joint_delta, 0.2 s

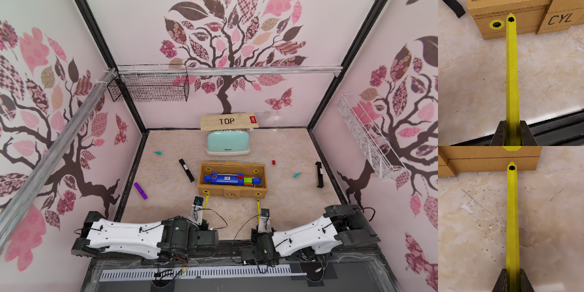R joints 97 88 41 -54 41 106, 88 -110 49, 67 -6 -74, -10 -99 -1, 12. L joints -92 55 47 -73 -35 -75, 91 152 150, 57 -15 -81, -24 -97 0, 12. Camera -128 71 888, 64 -1 -77, -2 -100 -1

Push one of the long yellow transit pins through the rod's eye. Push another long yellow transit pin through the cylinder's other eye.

R506490500477525502488 L469520462556433432488
